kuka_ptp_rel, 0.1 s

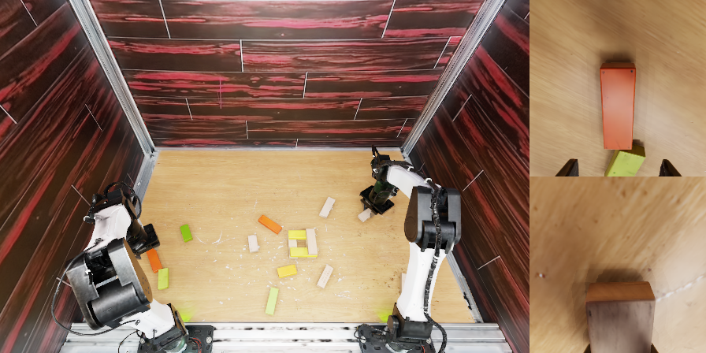R joints -5 126 94 -59 0 52, 409 -331 19, -1 1 -100, -83 -56 1, 29. L joints 28 89 60 -61 0 -3, 230 426 77, -1 0 -100, 51 -86 -1, 49. Camera -109 62 881, 62 0 -78, 0 -100 0

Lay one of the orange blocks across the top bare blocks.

R: PTP_REL {A1 0.02, A2 -0.49, A3 1.49, A4 -1.81, A5 0.06, A6 -0.06}
R: GRIP(18.4)
L: GRIP(50.0)
